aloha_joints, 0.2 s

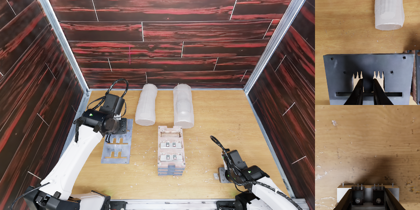R joints 21 44 19 -47 6 19, 146 -269 24, 32 1 -95, 2 -100 0, 44. L joints -19 75 81 -71 -9 -17, 284 232 243, 45 0 -89, -1 -100 0, 12. Camera -111 57 890, 63 0 -78, 0 -100 -1
[-0.334, 1.302, 1.415, -1.232, -0.149, -0.292, 0.14, 0.374, 0.759, 0.335, -0.829, 0.105, 0.327, 0.50]

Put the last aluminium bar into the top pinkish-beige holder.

[-0.334, 1.302, 1.415, -1.232, -0.149, -0.292, 0.00, 0.384, 0.740, 0.444, -1.012, 0.117, 0.358, 0.00]
